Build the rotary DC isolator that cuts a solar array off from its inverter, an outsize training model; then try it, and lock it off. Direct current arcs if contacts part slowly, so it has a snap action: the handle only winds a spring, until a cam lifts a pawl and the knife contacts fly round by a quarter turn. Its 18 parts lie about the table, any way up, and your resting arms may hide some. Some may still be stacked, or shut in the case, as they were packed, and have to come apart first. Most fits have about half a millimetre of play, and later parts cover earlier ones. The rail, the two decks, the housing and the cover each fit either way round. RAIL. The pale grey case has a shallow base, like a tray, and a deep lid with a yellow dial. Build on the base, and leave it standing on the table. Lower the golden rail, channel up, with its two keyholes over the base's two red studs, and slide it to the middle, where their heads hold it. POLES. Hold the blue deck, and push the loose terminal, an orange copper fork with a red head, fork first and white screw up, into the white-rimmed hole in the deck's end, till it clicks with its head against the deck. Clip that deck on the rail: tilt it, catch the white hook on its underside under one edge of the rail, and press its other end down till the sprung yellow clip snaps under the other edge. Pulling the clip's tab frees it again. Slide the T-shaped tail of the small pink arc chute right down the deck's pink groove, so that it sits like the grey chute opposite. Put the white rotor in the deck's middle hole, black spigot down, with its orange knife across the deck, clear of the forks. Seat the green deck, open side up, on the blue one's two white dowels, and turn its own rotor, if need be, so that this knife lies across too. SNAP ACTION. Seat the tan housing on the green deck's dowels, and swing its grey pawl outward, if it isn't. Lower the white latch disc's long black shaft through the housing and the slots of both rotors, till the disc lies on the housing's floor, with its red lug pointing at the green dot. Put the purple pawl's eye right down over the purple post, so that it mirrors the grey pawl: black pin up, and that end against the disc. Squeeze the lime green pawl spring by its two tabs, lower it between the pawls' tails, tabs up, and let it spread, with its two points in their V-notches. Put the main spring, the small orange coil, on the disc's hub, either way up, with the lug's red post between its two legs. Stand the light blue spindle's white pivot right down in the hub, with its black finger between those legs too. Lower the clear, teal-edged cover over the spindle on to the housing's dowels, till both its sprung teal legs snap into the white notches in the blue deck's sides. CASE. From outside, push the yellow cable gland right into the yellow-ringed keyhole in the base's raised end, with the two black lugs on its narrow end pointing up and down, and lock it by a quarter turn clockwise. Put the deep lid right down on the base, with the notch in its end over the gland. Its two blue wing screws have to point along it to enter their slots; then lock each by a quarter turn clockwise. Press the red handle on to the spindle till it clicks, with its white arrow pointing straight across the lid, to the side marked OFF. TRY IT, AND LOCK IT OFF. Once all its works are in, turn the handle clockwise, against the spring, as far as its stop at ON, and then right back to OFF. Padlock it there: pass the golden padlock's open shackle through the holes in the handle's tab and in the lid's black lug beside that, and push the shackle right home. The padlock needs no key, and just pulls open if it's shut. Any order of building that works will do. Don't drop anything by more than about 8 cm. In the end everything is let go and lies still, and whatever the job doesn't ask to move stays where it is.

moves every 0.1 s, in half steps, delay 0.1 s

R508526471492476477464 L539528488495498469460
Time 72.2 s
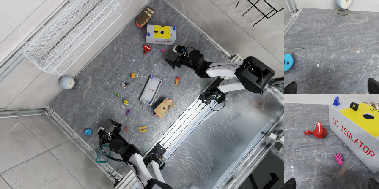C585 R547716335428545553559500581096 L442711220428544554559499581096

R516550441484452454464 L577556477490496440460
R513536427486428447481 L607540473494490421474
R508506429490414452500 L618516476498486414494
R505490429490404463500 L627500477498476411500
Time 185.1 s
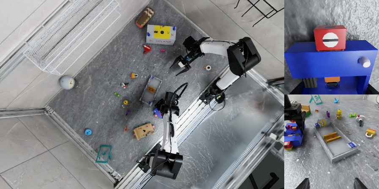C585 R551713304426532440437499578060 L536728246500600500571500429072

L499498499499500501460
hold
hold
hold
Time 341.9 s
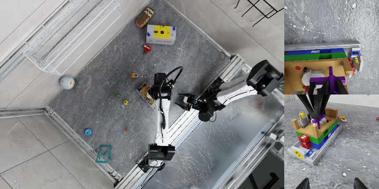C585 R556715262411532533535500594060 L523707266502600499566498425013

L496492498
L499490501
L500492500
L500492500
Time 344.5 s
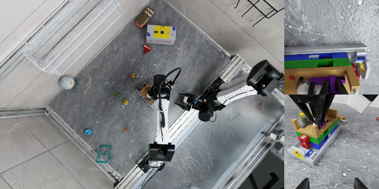C585 R556715262411532533535500594060 L522712266501600500566500425013

hold
hold
hold
L500502500500498500514
L500502500500498500507
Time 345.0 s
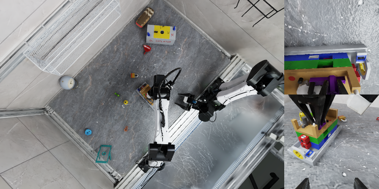C585 R556715262411532533535500594060 L522713266501600500566500425015

hold
hold
hold
hold
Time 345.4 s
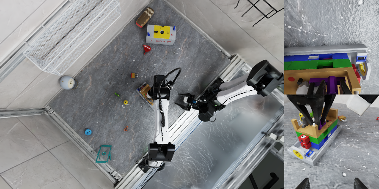C585 R556715262411532533535500594060 L522713266501600500566500425020

hold
L500488492496500498500
L499474482492500500500
L499450487494500500500
L501428499500500500500
L496428504504498499500
L490440498504496499500
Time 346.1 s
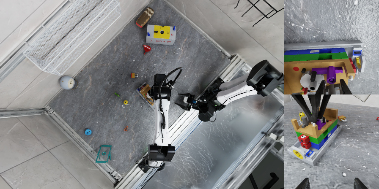C585 R556715262411532533535500594060 L522707266501600500566500425020

L474462472500492500500
L460474455499488499500
L431482425497480500500
L412486404497474500500
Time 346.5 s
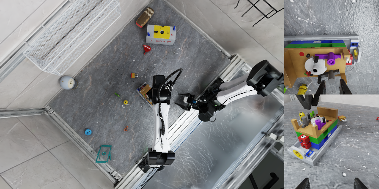C585 R556715262411532533535500594060 L519701262501600502568501427020

L401494398501470501516
L399498402504470502516
L398516407507472502509
L396530411506474503500
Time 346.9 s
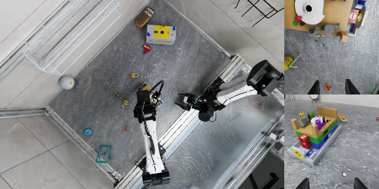C585 R556715262411532533535500594060 L503699243501600501581500441035

L399550411503476503500
L402558417504478504500
L407566420503480503500
L412566421503482503500
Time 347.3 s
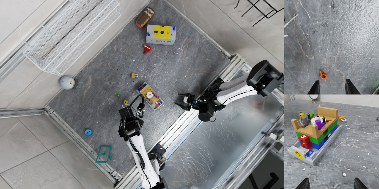C585 R556715262411532533535500594060 L487707226501600501591500458035

L424560434501486501500
L435552443501490501500
L453538462501496501500
L465530469501498501500
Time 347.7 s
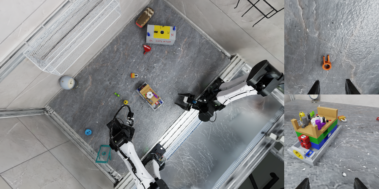C585 R556715262411532533535500594060 L476716213501600500596499470035

L481518485
L489512494
L494506500
L497504500
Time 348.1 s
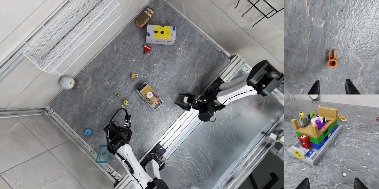C585 R556715262411532533535500594060 L473719210500600501596500472035

L499504499
L499504499
L499504499
L499504499
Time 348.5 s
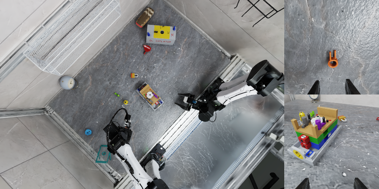C585 R556715262411532533535500594060 L473719210500600501596500471035

L499504499
L500504500
L500504500
L500504500
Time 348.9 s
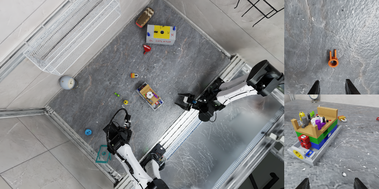C585 R556715262411532533535500594060 L473719210500600501595500470035

hold
hold
hold
hold
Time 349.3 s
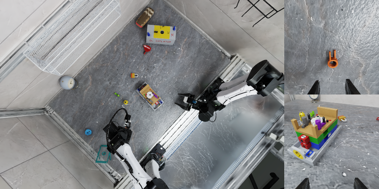C585 R556715262411532533535500594060 L473719210501600500595500470035

L500518503
L500534506
L503538506501500501500
L506538503
L504532504
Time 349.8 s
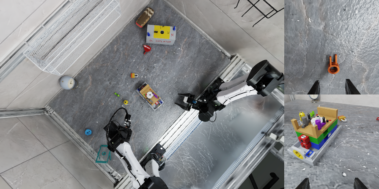C585 R556715262411532533535500594060 L473723210501600500595499470035

L501528504
L501522504
L503518503
L504518502
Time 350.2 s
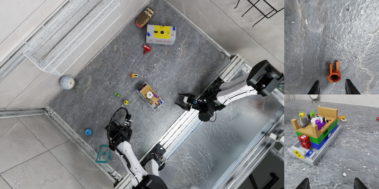C585 R556715262411532533535500594060 L472727210500600501595500470035

L509522497499498499500
L510524496
L509520497
L506514497
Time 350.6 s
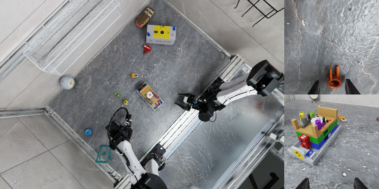C585 R556715262411532533535500594060 L473730210500600500595500470035

L504508499
L506506500
L507506499
L509506497
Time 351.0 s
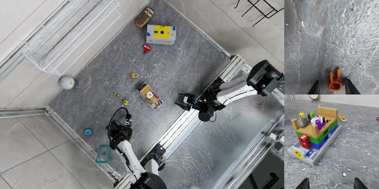C585 R556715262411532533535500594060 L473730210500600501595500470035

L507504496
L504502499
hold
L501500501499500499495
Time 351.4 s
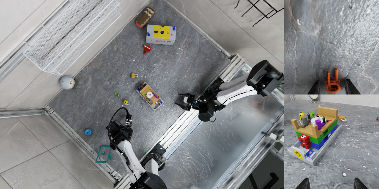C585 R556715262411532533535500594060 L473731209500600500596500471035

L501500501499502499495
L501500501500502500490
L499498501500502500490
L499496501500502500490
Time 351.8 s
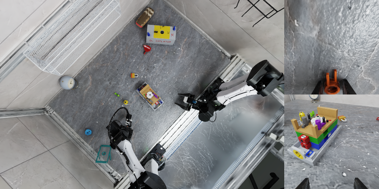C585 R556715262411532533535500594060 L474731209501600500596499471025

L499496501500500500490
L499496501500500500490
L499496501500500500491
L499496501500500500495
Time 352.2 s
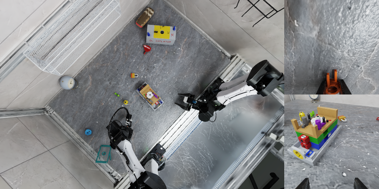C585 R556715262411532533535500594060 L474731209501600500596499471019

L499496501500500500495
L499498501501500501495
L499498501501500501505
hold
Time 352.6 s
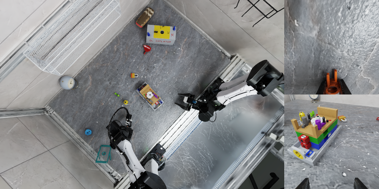C585 R556715262411532533535500594060 L474731209501600500596499471019

hold
L503480497499498499500
L509460495497494497500
L514446503497482497500
L521442510497470500500
L539440527496452498500
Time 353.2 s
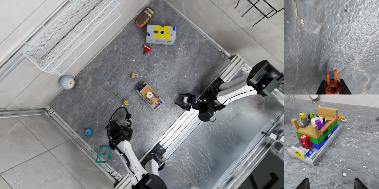C585 R556715262411532533535500594060 L474726210502600499597498474019

L551440537493436498500
L559428557493416498500
L562418571494402503500
L566418581494390503500
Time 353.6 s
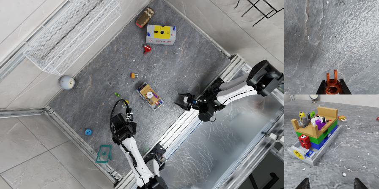C585 R556715262411532533535500594060 L482716220501600499600499499019

L568430584493382501500
L573450585492374497500
L574460590493370498500
L574476593492370500500
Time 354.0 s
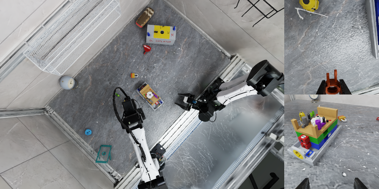C585 R556715262411532533535500594060 L493703239500600502589499546019

L574490595493372501500
L567504585492380500500
L560512575492390500500
L546512563494406500500
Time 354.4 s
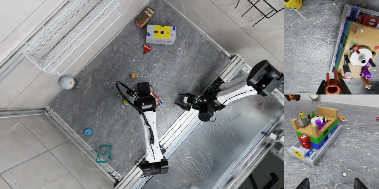C585 R556715262411532533535500594060 L507700257500600501552499585019

L538512558497420500500
L527518543499440501500
L519524532499454501500
L508534509494470503500
